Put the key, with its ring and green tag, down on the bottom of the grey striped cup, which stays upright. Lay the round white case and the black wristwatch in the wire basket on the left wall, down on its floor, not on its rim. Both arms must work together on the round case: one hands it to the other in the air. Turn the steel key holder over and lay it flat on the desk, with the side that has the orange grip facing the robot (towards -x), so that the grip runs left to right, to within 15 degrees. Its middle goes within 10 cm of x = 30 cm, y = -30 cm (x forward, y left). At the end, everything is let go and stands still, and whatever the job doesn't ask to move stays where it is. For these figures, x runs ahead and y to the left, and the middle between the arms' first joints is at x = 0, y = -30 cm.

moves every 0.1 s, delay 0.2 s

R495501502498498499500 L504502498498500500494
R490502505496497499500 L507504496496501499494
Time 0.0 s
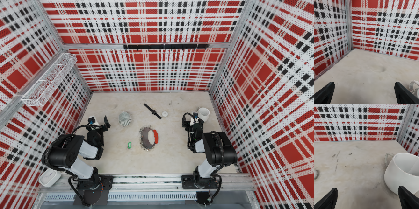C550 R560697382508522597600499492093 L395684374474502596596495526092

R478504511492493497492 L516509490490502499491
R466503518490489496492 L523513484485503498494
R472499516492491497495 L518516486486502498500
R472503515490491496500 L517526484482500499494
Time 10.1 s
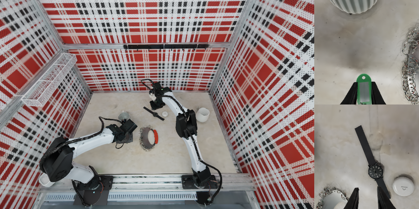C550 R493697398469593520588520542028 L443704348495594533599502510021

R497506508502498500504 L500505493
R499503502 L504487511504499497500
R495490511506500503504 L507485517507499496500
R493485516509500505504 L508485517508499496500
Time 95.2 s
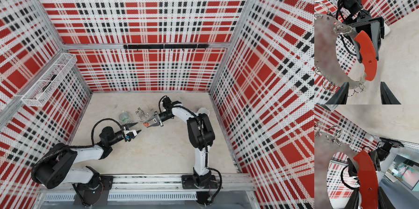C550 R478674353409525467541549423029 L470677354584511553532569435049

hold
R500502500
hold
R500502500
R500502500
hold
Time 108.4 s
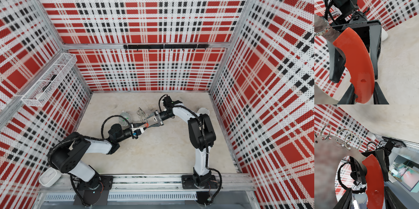C550 R479673354408523468539552424049 L481678358587509548531565431027

R512505504498500497500 L495503503499496501490
R523505512500500497500 L494503499498498502490
R534508519501500497500 L493503496497499503490
R532510514500500497500 L494502496498500503490
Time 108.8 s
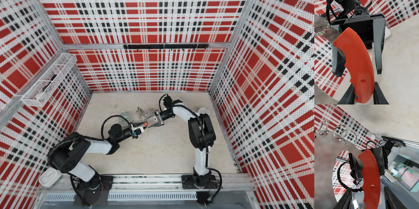C550 R481672356408523468539553425049 L480679359585510552534565432027

R534510507504499495500 L496507495495500508490
R534508503509498493500 L497514495492500513490
R534506504516497492500 L498519495488499519490
R535508505520498491500 L500521497486499522490
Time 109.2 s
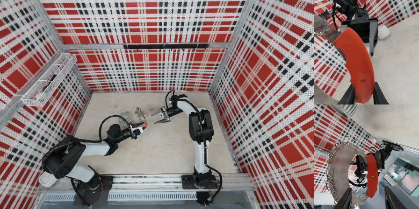C550 R492673363408528473538559429049 L478679357584517552530564430027

R534509503523499490500 L501524498484499525490
R532506501525499489500 L500528495483499527490
R532502501528499489500 L498532492482499528490
R533502505529499489500 L497531490481499529490
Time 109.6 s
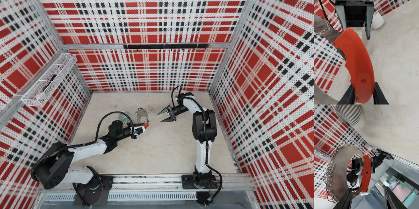C550 R502675365410538479542567439049 L479681357578536551521561424027

R536505507527499487500 L496529490482499529490
R538508509525499484500 L495528491482499529490
R542508509522499480500 L493532490481499529490
R545507509520499477500 L491534488480499529490
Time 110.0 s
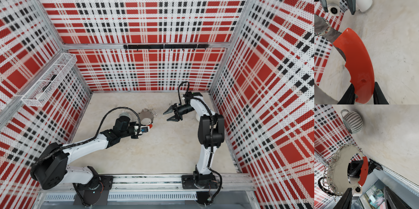C550 R512675367414550492548577458049 L480686356566560545508553416027

R547506509518499475500 L491532487480500529490
R547504509518499475500 L491529486481500529490
R540501508515499478500 L491527486481500529490
R533500505512499481500 L490526485481499529490
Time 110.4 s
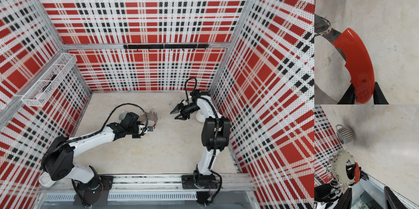C550 R525677371425566503563572472049 L480693355547581534498540408027

R522499504508499487500 L488526484481499529490
R514499502505499491500 L487525483481499529490
R508498501504500494500 L486525482481498528490
R506497501503500495500 L485525482481497528490
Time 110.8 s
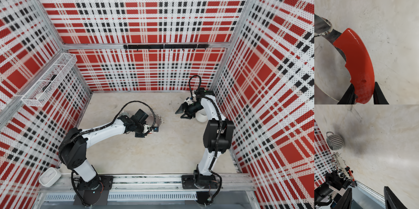C550 R532678372434575508572566477049 L481700354523595520489523403027

R505496501503500496500 L484529481483497525490
R505496501503500497500 L484533481485498521490
R504496501503500498500 L483526482488498516490
R503496501 L486523484491499511490
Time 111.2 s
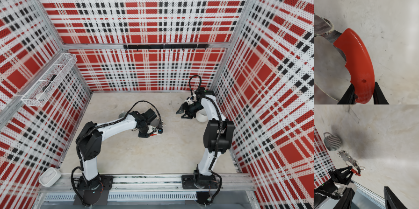C550 R533678372436576509573564478049 L481707352506599510487511401027

R502498501 L490518486494499507490
L493519487495499506490
L492520486495499506490
L492520486495499506490
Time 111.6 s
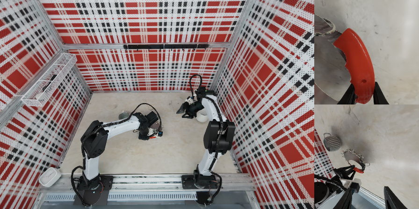C550 R533677372437577510574564480049 L479712350501600507487507401027

L492519487495499506490
L492519486495499506490
L492519486495499506490
L491517487494499506490
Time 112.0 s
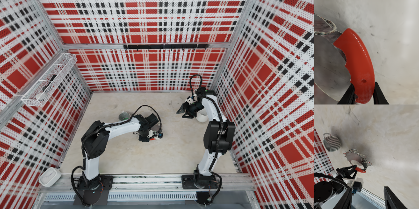C550 R534677372437577511574564480049 L479714349501600507487508401027

L491517487494499506490
L491516488494499505490
L491515487494499506490
L491514487494499506490
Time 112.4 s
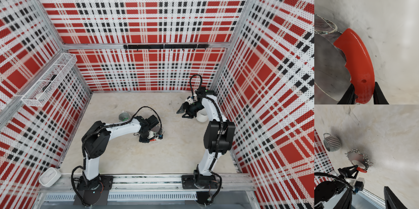C550 R534677372437577511574564480049 L480716349501600508487508401027

L491512488494499506490
L491511488494500506490
L490512488494500506490
L490512488494500506490
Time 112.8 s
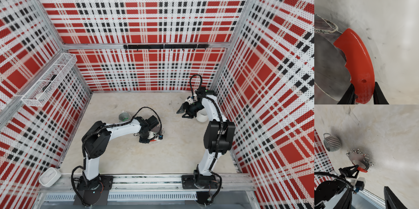C550 R534677372437577511574564480049 L480717348501600508487508401027

L490510489494500506490
L492506491495500504490
L495503493497499503490
L498500496
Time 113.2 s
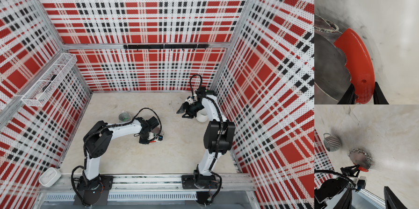C550 R534677372437577511574564480049 L478719347497600504487504401027

L500500498
hold
hold
hold
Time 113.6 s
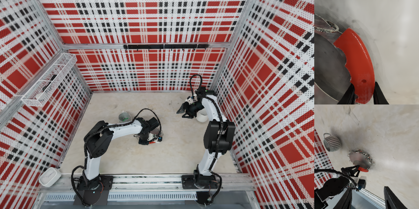C550 R534677372437577511574564480049 L477719346496600503488503401027

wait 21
L500499500500500499514
L500499500500500499505
L500499500500501500510
hold
L499499500500500500510
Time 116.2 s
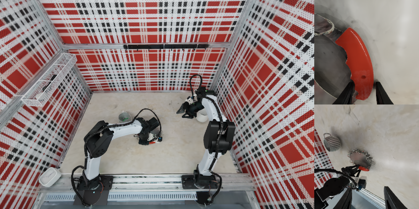C550 R533677372437577511574564480049 L477719346496600503488502401034

L499499500500500500507
L499497500
L499494499
L499483499
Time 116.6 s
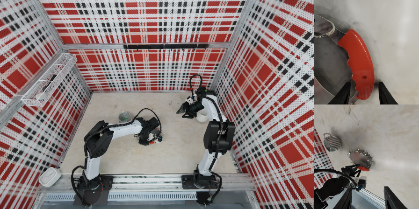C550 R533677372437577511574564480049 L478719346497600503488503401044

L499473499
L498457499
L497446498
L495447497
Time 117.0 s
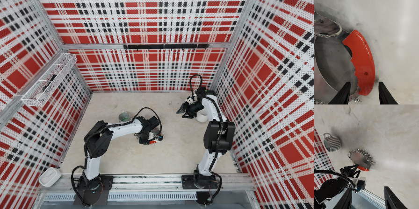C550 R533677372437577511574564480049 L479715347497600503488503401044

L493454494
L490473492498500503500
L489486491497500503500
L491493493498500502500
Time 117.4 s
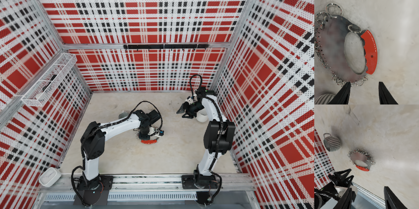C550 R533677372437577511574564480049 L480701348499600505488505401044

L494494495
L495494496
L496493497
L496494497
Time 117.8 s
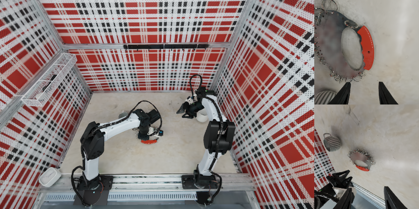C550 R533677372437577511574564480049 L478700346497600503488503401044

L497497497
L498500498
L498502499
L498503499
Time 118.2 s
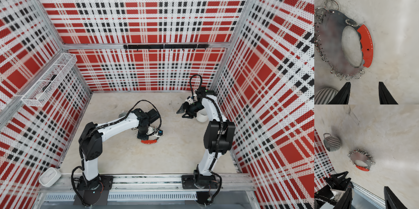C550 R533677372437577511574564480049 L478698346498600504488503401044

L499502499
hold
hold
hold
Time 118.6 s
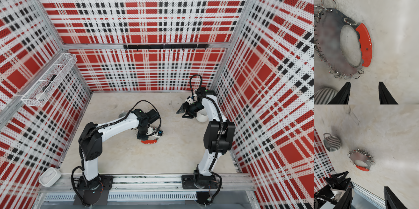C550 R533677372437577511574564480049 L478699346497600503488503401044

hold
hold
hold
hold
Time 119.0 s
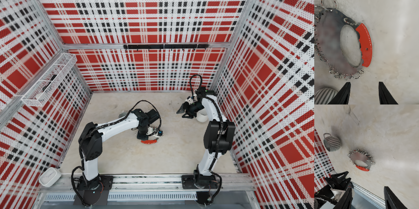C550 R533677372437577511574564480049 L478699346497600503488503401044

hold
hold
hold
hold
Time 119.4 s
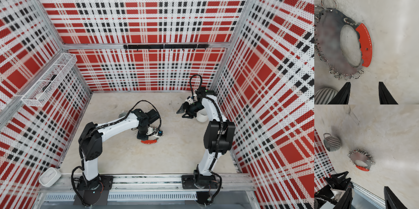C550 R533677372437577511574564480049 L478699346497600503488503401044

hold
hold
hold
hold
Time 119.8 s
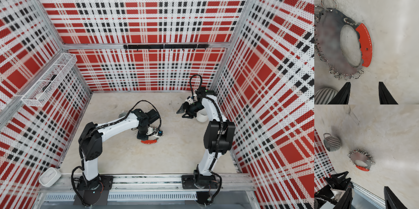C550 R533677372437577511574564480049 L478699346497600503488503401044

done
